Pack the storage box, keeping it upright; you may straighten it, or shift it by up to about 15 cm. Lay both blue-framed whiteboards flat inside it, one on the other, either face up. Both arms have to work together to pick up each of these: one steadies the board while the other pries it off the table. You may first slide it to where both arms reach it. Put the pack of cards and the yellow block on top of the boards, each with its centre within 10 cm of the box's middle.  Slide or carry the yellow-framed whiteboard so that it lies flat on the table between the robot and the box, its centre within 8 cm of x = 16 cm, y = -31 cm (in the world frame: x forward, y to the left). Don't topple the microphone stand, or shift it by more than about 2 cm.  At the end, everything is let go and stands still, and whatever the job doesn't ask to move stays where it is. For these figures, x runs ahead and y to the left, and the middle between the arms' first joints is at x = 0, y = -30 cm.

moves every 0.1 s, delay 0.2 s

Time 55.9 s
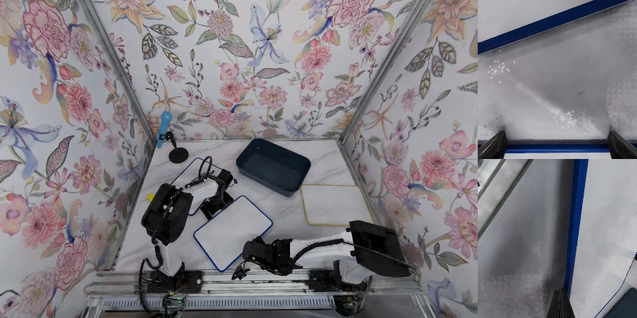C550 R511715311463582544443443559002 L475720353496600505576500566094

R477447518519506526500 L514507471486500492500
R480450516518506525509 L514507472486500492500
R482453515518505525508 L513507472486500492500
R483457515518505524512 L514507471486500492500
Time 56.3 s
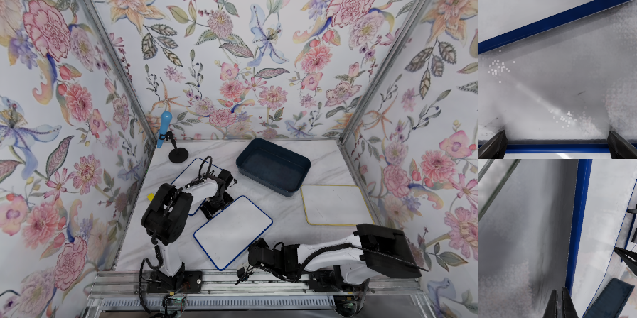C550 R511711311454571553449430550009 L475720353496600505575500566094

R483459515518505524509 L514507471486500492500
R483458516518506523513 L514507472486500492500
R482457517517506524509 L514507471486500492500
R482458519517506524512 L514507472486500492500
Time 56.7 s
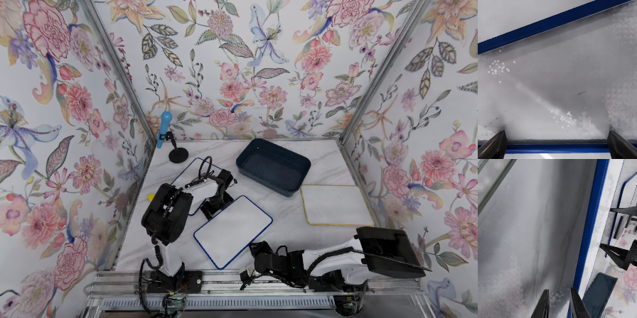C550 R512711311448562559453422541022 L475720353496600505575500566094

R481458520517506525508 L514507471486500492500
R480456522516507525509 L514507471486500492500
R479452522516507527506 L515507470486501492500
R477449522515507527505 L515507469485502492500
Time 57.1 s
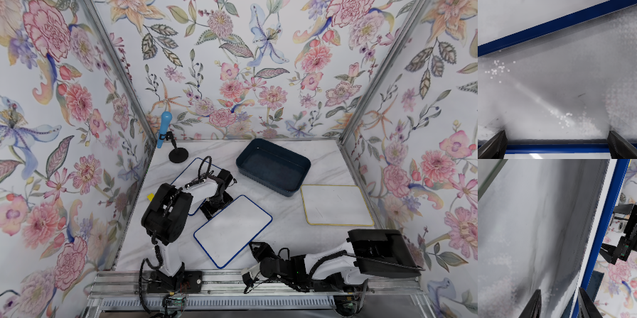C550 R512711313443550565458414529036 L474720354495600506574500567094

R477449521514506527500 L516508467485502491500
R476450520513505527500 L517508466484502491500
R477452519512504526500 L518508464483502490500
R479456516511503524500 L519508463483502490500
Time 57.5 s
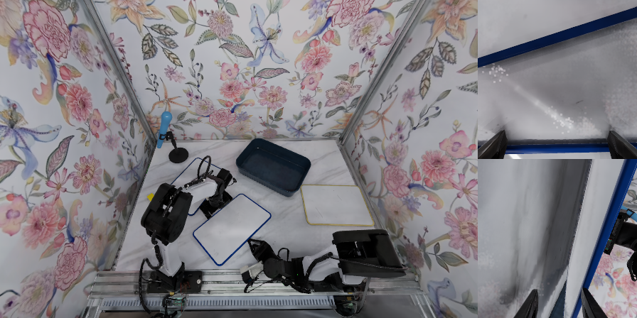C550 R510708315439536571467407519039 L473720355494600508574500567094

R481459514510503521500 L520508462482502489500
R486463510506503518500 L518506468485501491500
R490468506503502514500 L517505472487501492500
R492472503501501511500 L515504475489500493500
